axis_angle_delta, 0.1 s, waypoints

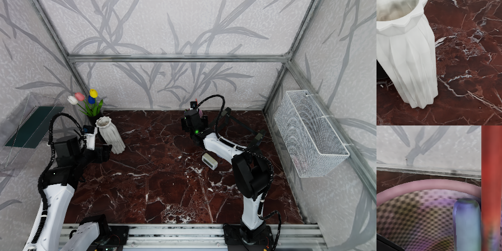R 498 -83 191, 89 4 -46, 6 -100 4, 84. L 298 322 238, 81 -6 -58, -8 -100 0, 75. Camera -119 -54 885, 64 0 -77, 0 -100 0

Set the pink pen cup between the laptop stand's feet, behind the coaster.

right position: -1.8 -7.9 2.6; rotation: 0.12 -0.22 -0.97 16.1; gripper: 4.3
left position: 0.0 0.0 0.0; rotation: -0.94 0.04 0.33 0.4; gripper: 7.4
